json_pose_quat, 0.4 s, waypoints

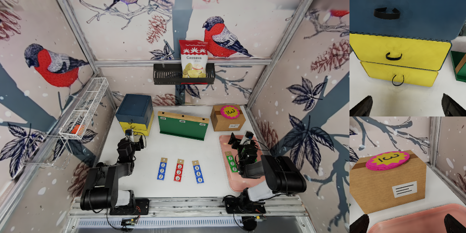R 362 -352 127, 97 -20 -15, -22 -97 -9, 96. L 367 321 116, 94 1 -33, 1 -100 1, 83. Camera -116 61 899, 64 0 -77, -1 -100 -1
{"right": {"position": [0.362, -0.352, 0.127], "rotation": [0.036, 0.750, -0.115, 0.651], "gripper": 0.096}, "left": {"position": [0.367, 0.321, 0.116], "rotation": [0.001, -0.815, -0.009, -0.580], "gripper": 0.083}}

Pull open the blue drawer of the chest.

{"left": {"position": [0.366, 0.329, 0.146], "rotation": [-0.050, -0.892, 0.058, -0.445], "gripper": 0.052}}
